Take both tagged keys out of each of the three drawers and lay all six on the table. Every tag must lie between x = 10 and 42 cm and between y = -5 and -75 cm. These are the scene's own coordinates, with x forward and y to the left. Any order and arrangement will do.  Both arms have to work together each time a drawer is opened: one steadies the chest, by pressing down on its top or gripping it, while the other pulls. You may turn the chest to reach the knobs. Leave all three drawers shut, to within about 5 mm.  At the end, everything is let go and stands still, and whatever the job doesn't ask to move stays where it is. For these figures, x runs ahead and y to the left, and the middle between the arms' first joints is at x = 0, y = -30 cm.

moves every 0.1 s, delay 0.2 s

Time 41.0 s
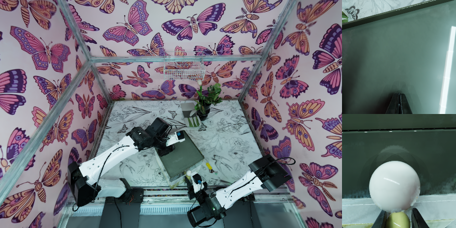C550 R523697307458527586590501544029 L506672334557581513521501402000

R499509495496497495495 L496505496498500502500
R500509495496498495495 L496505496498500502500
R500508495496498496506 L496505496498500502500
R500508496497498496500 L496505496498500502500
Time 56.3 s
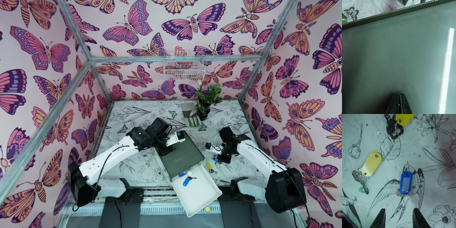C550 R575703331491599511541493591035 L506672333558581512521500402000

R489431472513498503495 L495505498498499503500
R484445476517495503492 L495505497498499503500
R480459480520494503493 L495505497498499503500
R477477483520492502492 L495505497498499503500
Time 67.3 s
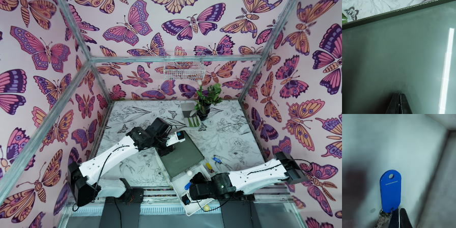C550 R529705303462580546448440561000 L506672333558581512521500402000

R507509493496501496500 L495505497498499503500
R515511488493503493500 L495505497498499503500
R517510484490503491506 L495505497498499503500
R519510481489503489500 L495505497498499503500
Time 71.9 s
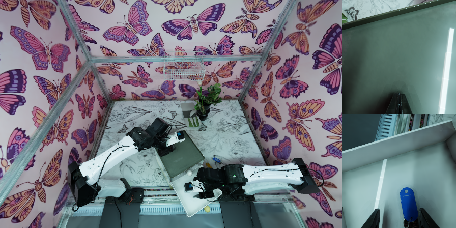C550 R528700288442581494489499599048 L506672333558581512521500402000

R495502511500507504500 L495505497498499503500
R496500505500504503500 L495505497498499503500
R498502503500503502500 L495505497498499503500
R499502503500503502500 L495505498498499503500
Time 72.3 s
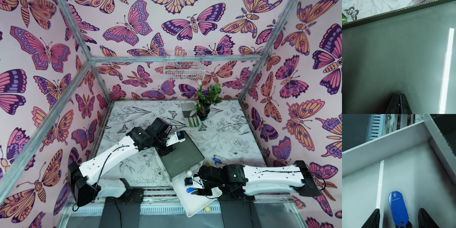C550 R527700291439579497494500600048 L506672333558581512521500402000

R499502503500503502500 L495505498498499503500
R500502503 L495505497498499503500
R499501502 L495505497498499503500
L495505497498499503500
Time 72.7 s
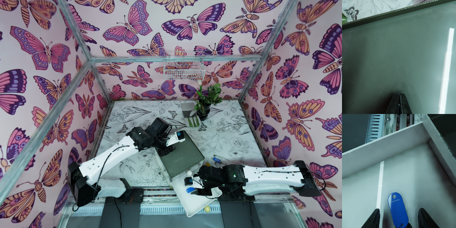C550 R526701291438579497495500600048 L506672333558581512521500402000

L495505497498499503500
L495505497498499503500
L495505497498499503500
L495505497498499503500
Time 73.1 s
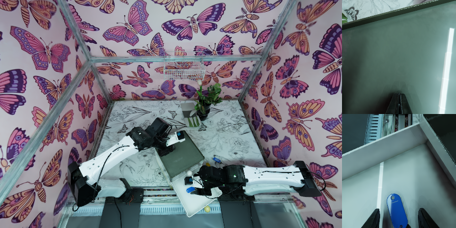C550 R526701292438578498497500600048 L506672333558581512521500402000

L495504497498499503500
R500504500 L495505498498499503500
R499508500501500501500 L495505498498499503500
R502514499 L495505497498499503500
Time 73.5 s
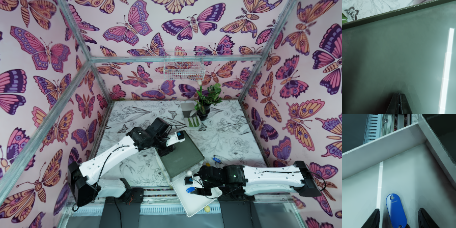C550 R526702292438578498497500600048 L506672333558581512521500402000

R504516499500500500500 L495505497498499503500
R502510499 L495505497498499503500
R501505499 L495505497498499503500
R502505499500499498495 L495505497498499503500
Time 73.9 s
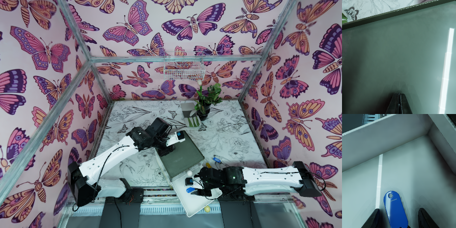C550 R527705292437577499498499600048 L506672333558581512521500402000

R503505498500499497495 L495505497498499503500
R503505498500499497492 L495505497498499503500
R503504499500499497492 L495505497498499503500
R503503499500499498492 L495505497498499503500
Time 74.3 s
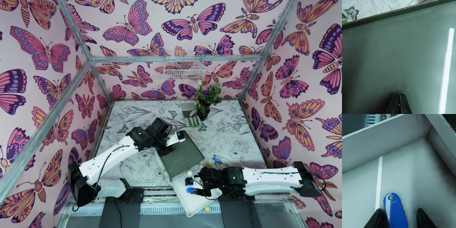C550 R526705292436577499498499600040 L506672333558581512521500402000

R503502499500499498492 L495505498498499503500
R502502499500499498492 L495505497498499503500
R503502499500500498492 L495505497498499503500
R502502499500500499492 L495505497498499503500
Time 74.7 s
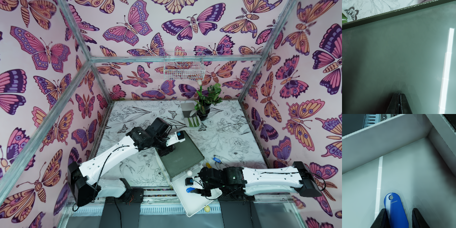C550 R526705292436577499497500600029 L506672333558581512521500402000

R502501500500500499492 L495505498498499503500
R502502501500500499492 L495505498498499503500
R502502501500500499492 L495505497498499503500
R503499500500500498495 L495505497498499503500
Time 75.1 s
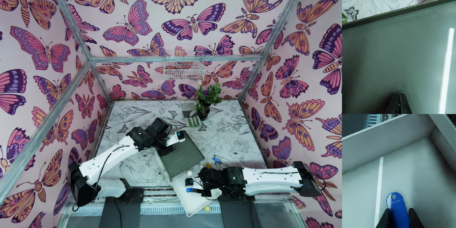C550 R527705291436577498497500600024 L506672333558581512521500402000

R503496500500500497506 L495504497498499503500
R501491500500500498500 L495504497498499503500
R498487501500500500500 L495505497498499503500
R496488501 L495505497498499503500
